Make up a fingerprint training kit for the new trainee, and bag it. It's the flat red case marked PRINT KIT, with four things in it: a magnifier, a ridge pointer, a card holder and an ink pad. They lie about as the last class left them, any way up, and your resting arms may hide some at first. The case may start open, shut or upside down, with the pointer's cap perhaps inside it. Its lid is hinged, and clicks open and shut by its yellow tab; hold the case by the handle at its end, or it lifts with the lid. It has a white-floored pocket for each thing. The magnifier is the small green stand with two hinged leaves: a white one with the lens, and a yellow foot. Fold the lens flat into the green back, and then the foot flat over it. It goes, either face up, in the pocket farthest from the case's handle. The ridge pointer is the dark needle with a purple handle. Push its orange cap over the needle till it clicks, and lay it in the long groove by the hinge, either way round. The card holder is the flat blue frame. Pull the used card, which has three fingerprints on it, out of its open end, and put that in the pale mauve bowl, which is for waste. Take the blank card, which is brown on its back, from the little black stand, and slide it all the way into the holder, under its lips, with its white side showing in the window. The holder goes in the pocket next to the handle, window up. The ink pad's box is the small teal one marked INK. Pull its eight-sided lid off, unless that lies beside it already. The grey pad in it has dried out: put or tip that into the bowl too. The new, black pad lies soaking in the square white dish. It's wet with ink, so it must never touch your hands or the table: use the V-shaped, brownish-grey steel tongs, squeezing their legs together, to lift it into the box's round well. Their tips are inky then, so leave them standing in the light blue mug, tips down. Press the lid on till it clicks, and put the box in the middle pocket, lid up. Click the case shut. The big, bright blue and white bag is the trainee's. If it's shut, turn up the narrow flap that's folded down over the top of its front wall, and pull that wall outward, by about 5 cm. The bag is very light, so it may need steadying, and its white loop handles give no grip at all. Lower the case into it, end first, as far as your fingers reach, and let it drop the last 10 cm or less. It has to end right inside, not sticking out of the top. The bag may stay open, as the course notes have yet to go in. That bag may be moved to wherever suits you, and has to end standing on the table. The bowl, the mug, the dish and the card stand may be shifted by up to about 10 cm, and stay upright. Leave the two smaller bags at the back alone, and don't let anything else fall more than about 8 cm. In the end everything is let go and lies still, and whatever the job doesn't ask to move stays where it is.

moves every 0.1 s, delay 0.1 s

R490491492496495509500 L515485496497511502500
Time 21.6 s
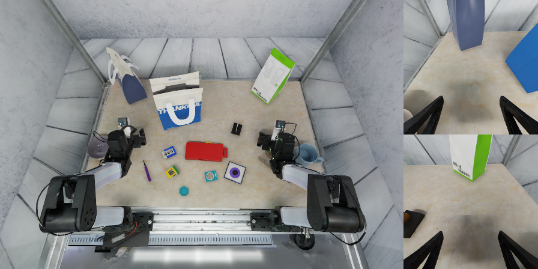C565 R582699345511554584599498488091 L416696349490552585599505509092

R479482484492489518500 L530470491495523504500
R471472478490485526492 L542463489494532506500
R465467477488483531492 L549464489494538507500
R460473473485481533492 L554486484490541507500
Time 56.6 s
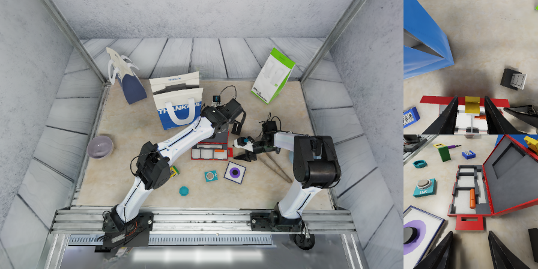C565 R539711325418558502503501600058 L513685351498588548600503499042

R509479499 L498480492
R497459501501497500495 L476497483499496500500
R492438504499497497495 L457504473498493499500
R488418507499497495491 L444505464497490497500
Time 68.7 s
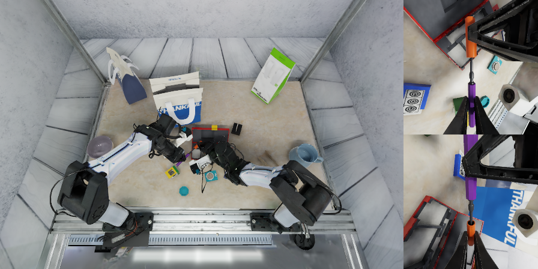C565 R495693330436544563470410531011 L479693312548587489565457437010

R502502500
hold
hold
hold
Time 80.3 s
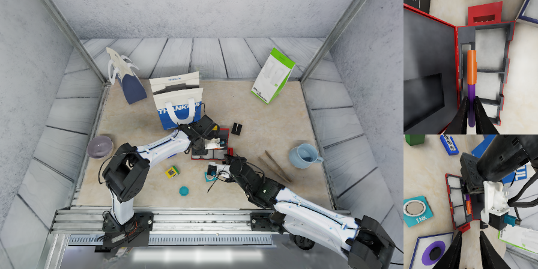C565 R523686310465561571517430569029 L502705330524595519498521402011

R500497501 L507499509505500499491
R500498501 L505500507504500500491
L504501506503500500490
R499498501 L504501505
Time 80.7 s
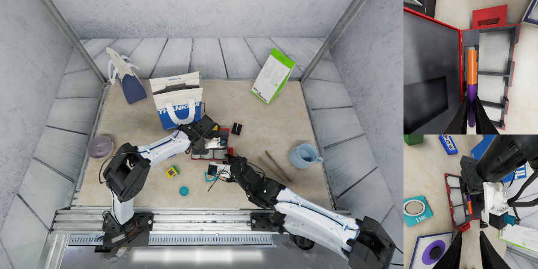C565 R523686310465561571518430569029 L503705331525594522498523403011

L503501504
L502499503
L502498502
L502497501
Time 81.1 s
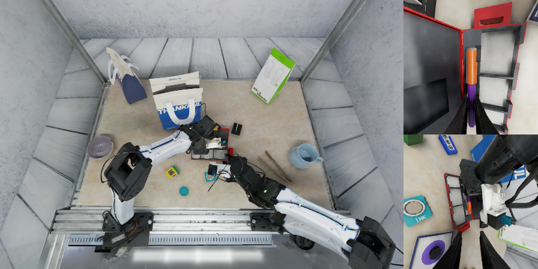C565 R524685310465561571518430569029 L504705332524594523498525403011

L501497501
L501498501
L501498501
L501498501
L501498501
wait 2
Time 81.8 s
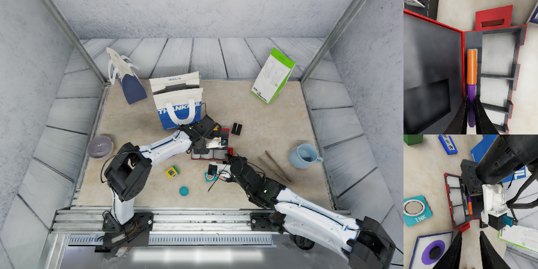C565 R524685310465561571518429569029 L504705333525594524498525403011

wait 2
L500503501
L501505503
L502507504
L502508505
L501505504
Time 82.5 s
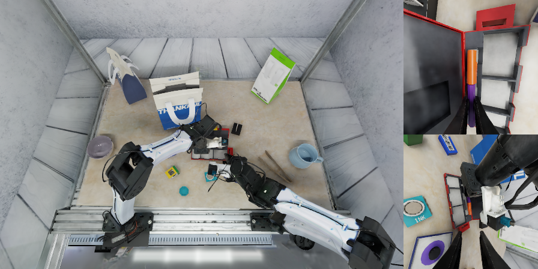C565 R523685311465560572518429568029 L504706333525594523498525403011

L501502503
L501500502
L501500502
L501500502
hold
L500503501500501500491
L499506500499501501491
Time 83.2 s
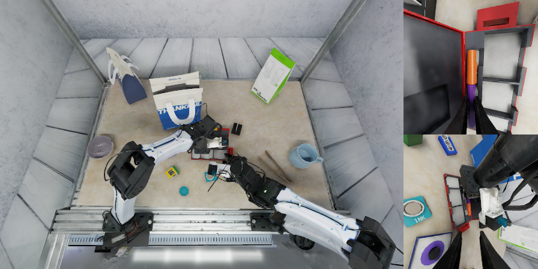C565 R523685311465560572518429568029 L505707333525594524497525403011

L499509498
L499510497498501502491
L498510497
L497510497497500502491
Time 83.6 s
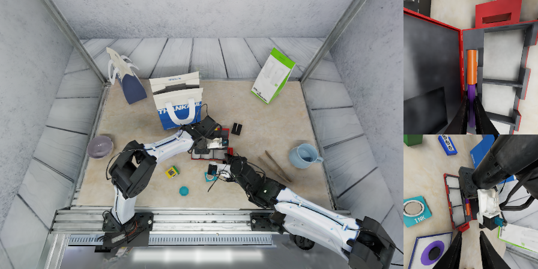C565 R523685311465560572518429568029 L505709334524594523496525403011

L497509497497500502491
L497509497497500502491
L497509496
L497509496
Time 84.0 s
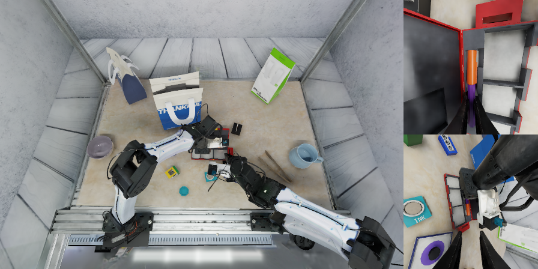C565 R523685311465560572518429568029 L505709334524594523496524403011

L497509496
L497509496
L500500500500500500491
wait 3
L500497499
L499494499
L499491498501500499491
L498488498
L498488498
L498489498
L498489498
L498489497
L498489498
L498489498
L498489498
L499489498
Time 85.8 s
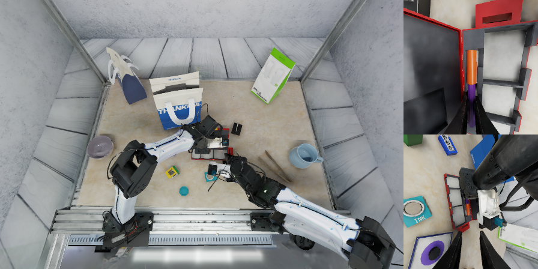C565 R523685311465560572518429568029 L505709334524595522496524403011

L499491499
L500494500
hold
hold
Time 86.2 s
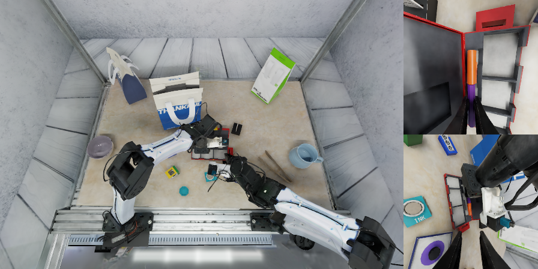C565 R523685311465560572518429568029 L505706333525594523496525403011

hold
L500504502
L499506503
L500505503
L500505503
L501504504
L501504504
L501504504
L501504503
L501504503
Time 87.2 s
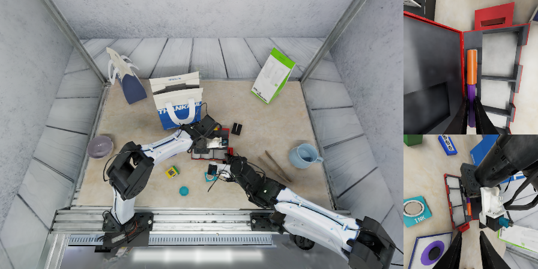C565 R523685311465560572518429568029 L505706333525594523496525403011

L500504503
L500505502
L499505501
L500505500
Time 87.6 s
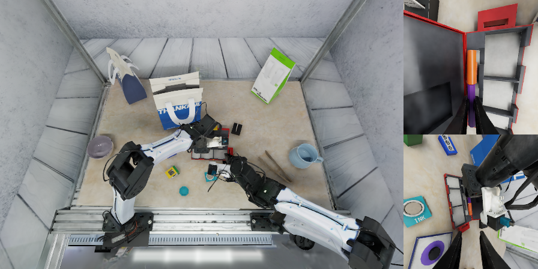C565 R523685311465560572518429568029 L505706334525594524496526403011

L500504499
L500502499
hold
hold
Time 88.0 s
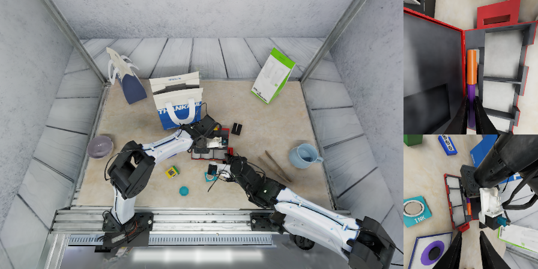C565 R523685311465560572518429568029 L505707334525594523496525403011

hold
L500503499499500500491
L499505499498500501491
L499507499
L498508499
L498508499498500502491
L497508499498499503491
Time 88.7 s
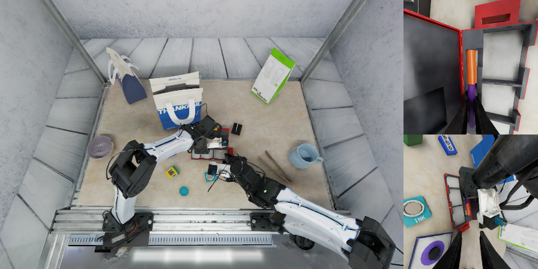C565 R523685311465560572518429568029 L505709334525594522496524403011

L496508499498499503491
L496507499
L496507498
L496507498
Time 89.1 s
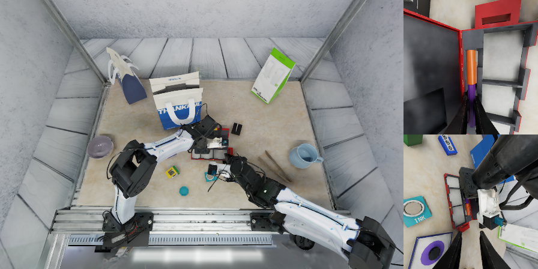C565 R523685311465560572518429568029 L505709334525594522496524403011

L496507498
L500500500500500500491
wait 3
L500500500500500500514
L500500500500500500508
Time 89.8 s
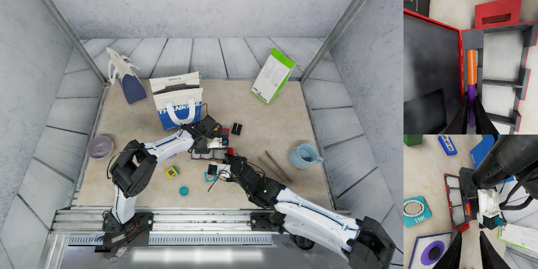C565 R523685311465560572518429568029 L505709334524595522496523403011

L500500500500500500506
hold
L499497500
L499498500
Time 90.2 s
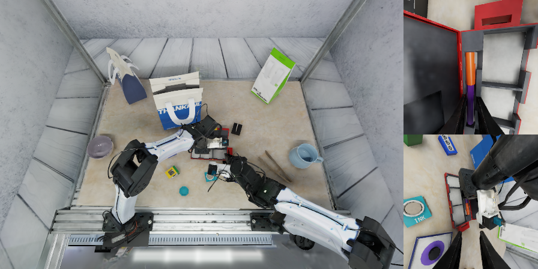C565 R523685311465560572518429568029 L505710334525595521496523403018

L499498500
L499498500
L499498500
L499488500
L499479500
L499470500
L501462502
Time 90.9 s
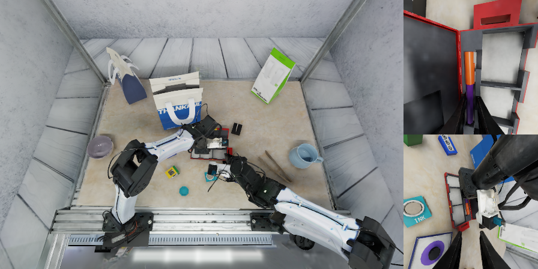C565 R523685311465560572518429568029 L505709333523595520495521402018

L503455503503500498500
L504451504503500497500
L503460504503500497500
L502471503503500497500
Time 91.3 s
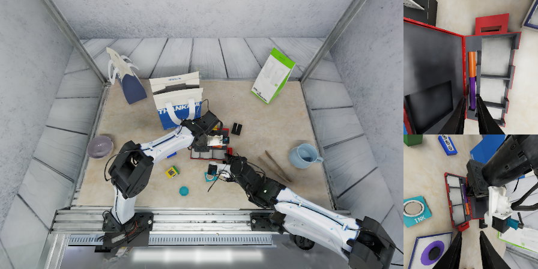C565 R523685311465560572518429568029 L505702333522596519495521402018

R500499487492491500500 L484469489507500493506
R499498475485482500500 L468461478511501488506
R498497464479474500507 L456450469515501483511
R496499456476469500507 L461441475519502478507
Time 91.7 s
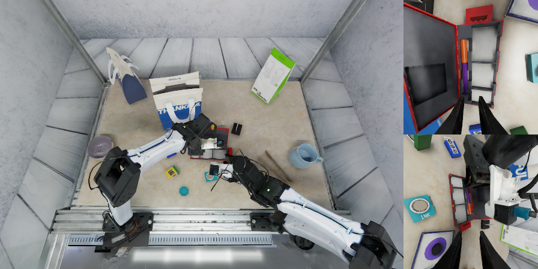C565 R524683309460564565515434574031 L495697326524595521497522403025

R492508453473466498507 L468443478520503476510
R488514452471465497500 L468449475518504477507
R477518460472466498505 L467453472517505478511
R469519468473467499500 L466453470517505478507
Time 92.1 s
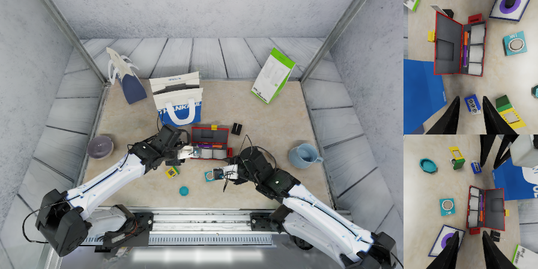C565 R521682301445575537494452587039 L478683316540584536504538408038

R458521482476470500500 L465453468517506479510
R451520493478472502500 L464455466516506480507
R444518501480474503505 L463458462515508481511
R441519504481475504505 L462462458513509482507
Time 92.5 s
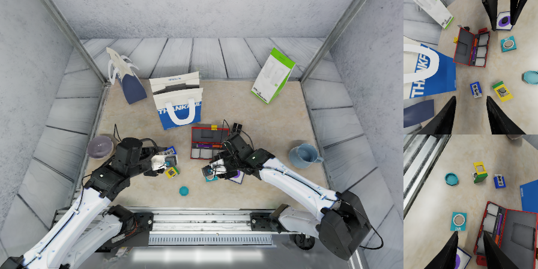C565 R507690301442581503470475592043 L462669308555566551515553416051

R441519502481475504506 L481476466508510488500
R442519500480475503500 L501489474503513493500
R445520499479476502500 L516498482500514496500
R447520496477476501500 L512497490501510497500
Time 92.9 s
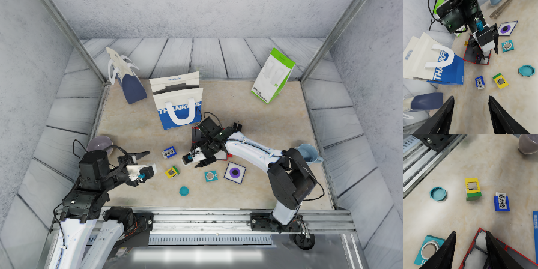C565 R486696311441578479451486586049 L452662301561555557520558421056

R470515486481482499500 L509495494502507497500
R492508477484488498500 L507495495502505497500
R510502470487493496500 L506495497502504498500
R509498476490495497500 L504497498501502498500
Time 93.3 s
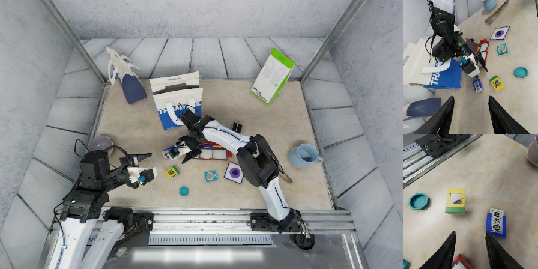C565 R473701314444574463439493579049 L454661299565554553517558420056

R506499481492497498500 L502497499
R505499483492497499500 L500498501
R503499486494498499500 L499499501
R503500489495498499500 L499499502
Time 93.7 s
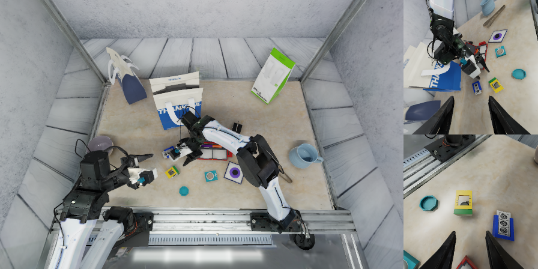C565 R475701311445572458437497577049 L455661298567553552516558420056

R502501493497499499500 L499499502
R502502497 L499499502
R501502500
R501503500
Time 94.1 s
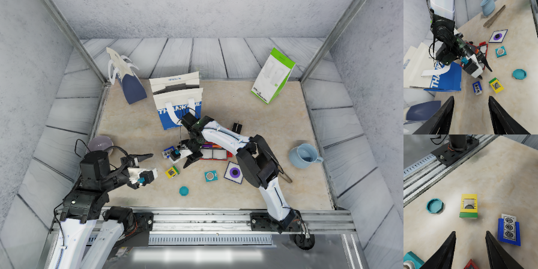C565 R475700309446571455436500576049 L455660298567552552516559421056

R501502501
R501503501
R501502501
R501503501
R501502501
R501502501
R501502500
R501502500
R501502501
hold
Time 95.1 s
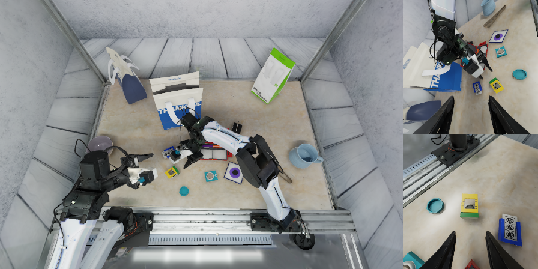C565 R475700308446571454436500576049 L455660298567552552516558421056

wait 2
R496507495
R492513491500502500500
R492513490
R490511490
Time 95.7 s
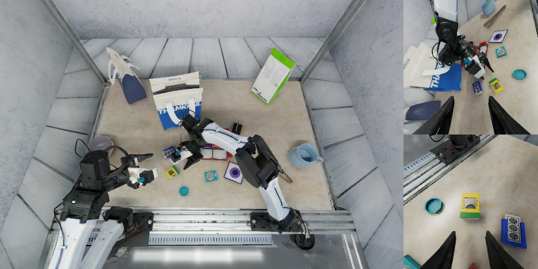C565 R475703307447571454436501577049 L455661299567552552516558420056

R488505494
R490505496
R492504497
R492504497
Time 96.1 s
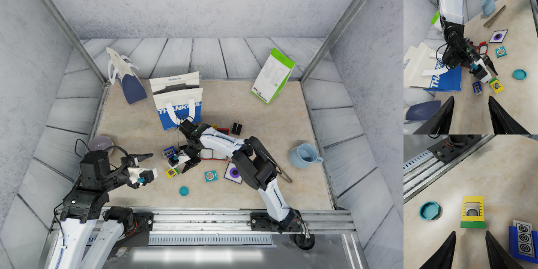C565 R473706304446571455436501577049 L455661299567552552516558420056

R493505496
R493506495
R493508494
R494506496
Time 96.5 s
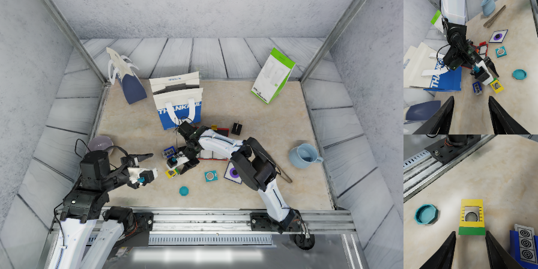C565 R471707303445571455436499577049 L455661299567552552516558420056

R497506498
R499505499
R500504499
R500504499
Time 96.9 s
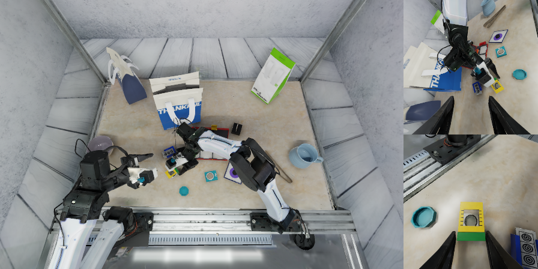C565 R470708303445570455436499577049 L455661299567552552516558420056

R500504499
R500503499
R500503499
R500502499
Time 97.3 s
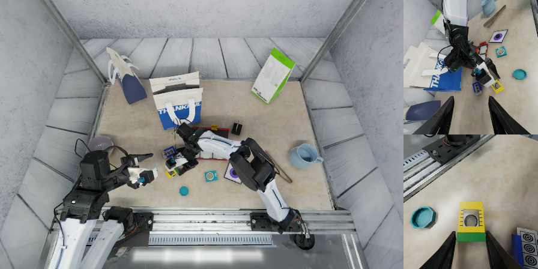C565 R470708303445571455437500578049 L455661299567552552516558420056

hold
R500501500500500499460
R500500501500500500460
R500500501500500500465
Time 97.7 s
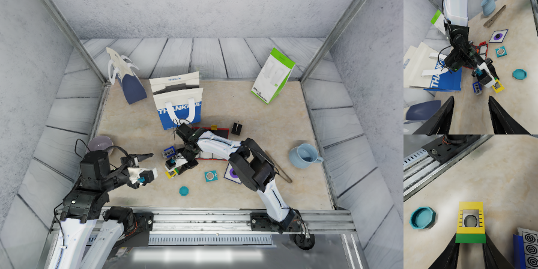C565 R470709303445571456437500578035 L455661299567552552516558420056

R500499500500500500465
R500499501500500500465
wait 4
R500488500 L506480500502503501500
R500477500 L512459501504506501500
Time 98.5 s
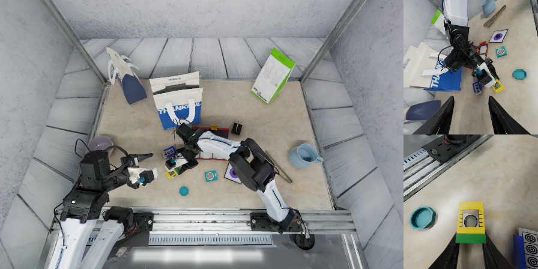C565 R470709302446571456437500578036 L455660299567552552516558420056

R510462502495503502490 L523448503508510501500
R518448504490506505490 L529452503509513500500
R530436505483509508490 L539471502511517501500
R540425507477512511490 L547480506514520501500
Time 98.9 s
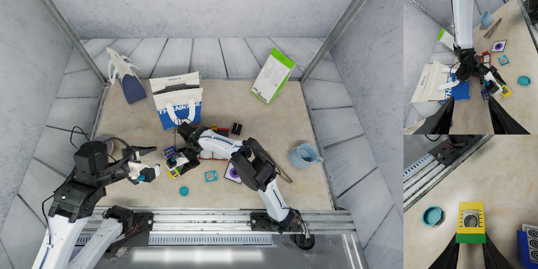C565 R473705302447570452439508579036 L463645299574548547506565424056

R548435504472513513490 L549491508517521501500
R551450498469513513490 L547496511519520500500
R553471493466513514490 L537509511519516499500
R554483494465514515490 L530524509517513499500
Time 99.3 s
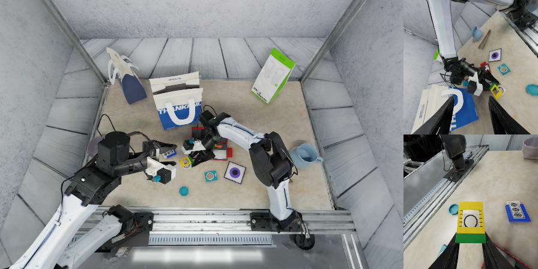C565 R489693307434553447452525584036 L478644300582546534488572432056

R535484494475510513490 L520543506513509499500
R516486494485506511490 L515551505511507499500
R501485492493502508490 L512555504510506498500
R496484491496500507490 L512553504510505497500
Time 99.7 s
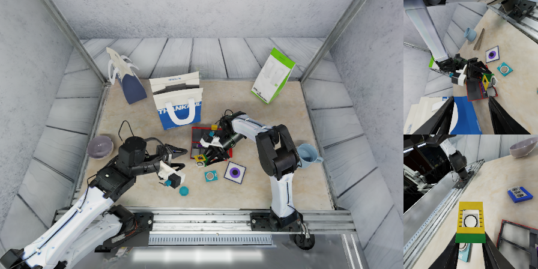C565 R501692308425536445459539582036 L484660301584545529481576438056

R497486491495500505490 L513552504510505496500
R498488492495501504490 L513551504510505496500
R498490494496501503490 L510528505510504495500
R499494496497501501490 L508505504510503495500
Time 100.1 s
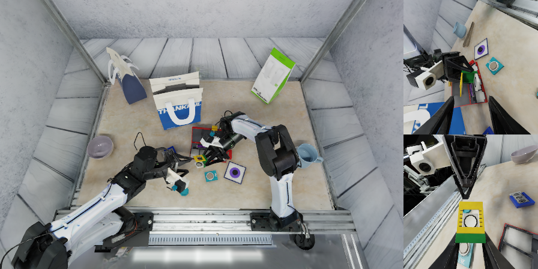C565 R500690306423531444457539581036 L486682301584547527477576439056

R500496497 L507486504511503494500
R501497499 L504489501508503495500
R501498500 L502495498504502497500
R501498500 L501498497503502498500
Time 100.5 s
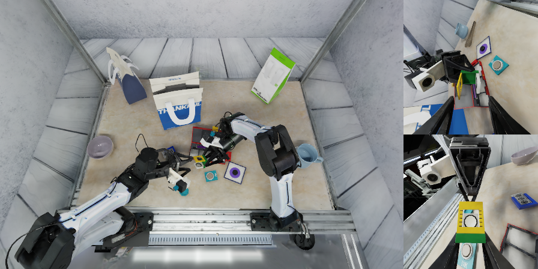C565 R500689305423529444457541580036 L488682303586541529479581445056

R501498500 L500501496
R500498500 L500502495
L500501496
L500500498
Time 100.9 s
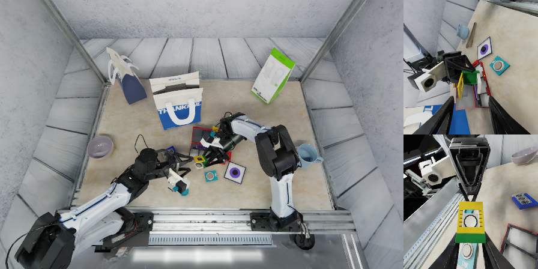C565 R500689305423529443457542580036 L488682303587540529480583447056

hold
hold
hold
hold
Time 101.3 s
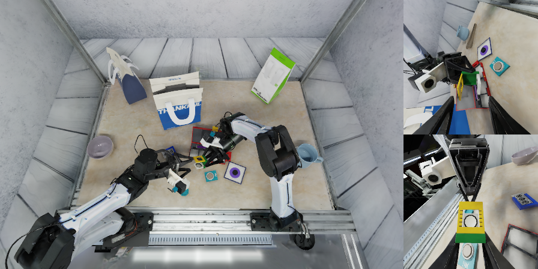C565 R500688305423529443457542580036 L488681302587539528480583448056

hold
hold
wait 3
L509504505499501501500
L518507509498501501500
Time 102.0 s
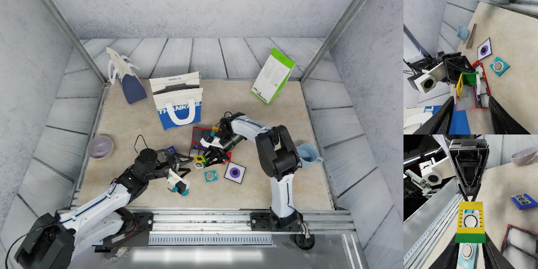C565 R500688305423529444457541580036 L488681302587539528480583448056

L522503514
L521490520
R494494498499500503490 L519480522502498498500
R491493495498499504490 L519474523503498497500
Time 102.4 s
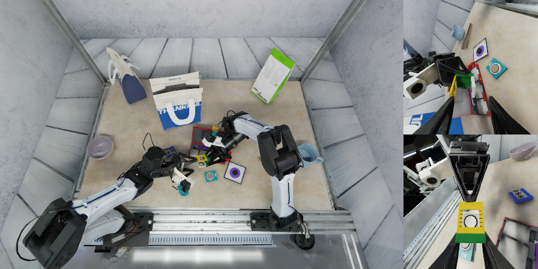C565 R503690307424534445459541582036 L492686303587544524475579444056

R488492492498498505490 L522472524504498497500
R487492490498498504490 L525471526506498496500
R485492488498497505490 L530472526507499495500
R482491486497497505490 L533473527509498494500
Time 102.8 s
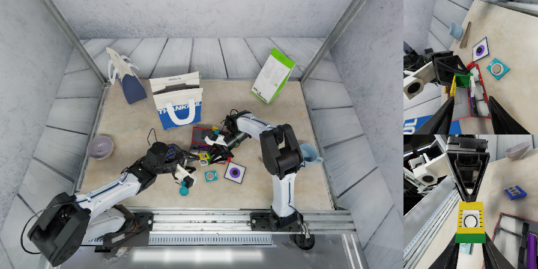C565 R506691309423535447462540583036 L494686305585548522473575440056

R479488484496496506490 L530471525510498493500
R476485482495497507490 L525470522511498492500
R474482481493497509490 L523467521512498491500
R473481481493497510490 L522466521512498491500
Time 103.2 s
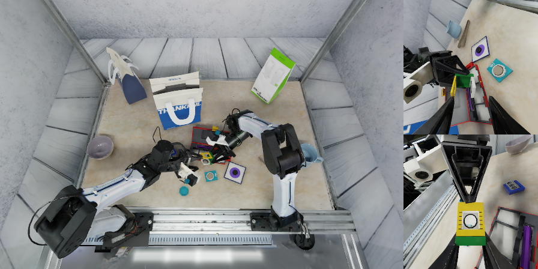C565 R508693310425540448462539584036 L496688306584550521471573439056

R473481481493497510490 L513466520512498491493
R473481481493498509490 L505466518511499491493
R473481481492498509490 L504468517511499492500
R475481482492498509490 L499471514511499493492
